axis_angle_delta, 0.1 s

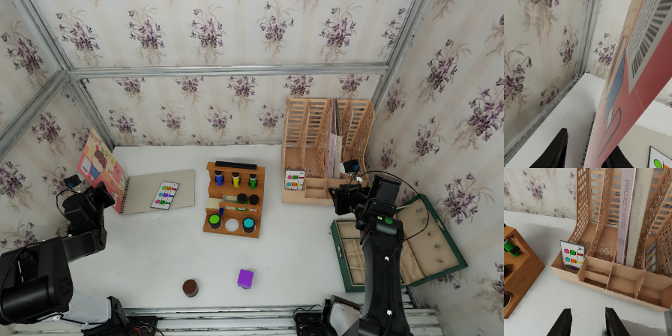R 321 -338 238, 83 22 -52, 25 -97 -1, 29. L 400 447 164, 92 34 -18, 37 -91 20, 31. Camera -127 -76 873, 65 -1 -76, -2 -100 0

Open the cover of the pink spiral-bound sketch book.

right position: 0.0 0.0 0.0; rotation: -0.36 -0.93 0.03 0.1; gripper: 3.0
left position: -0.3 2.8 -0.5; rotation: -0.77 -0.53 0.35 9.1; gripper: 3.0
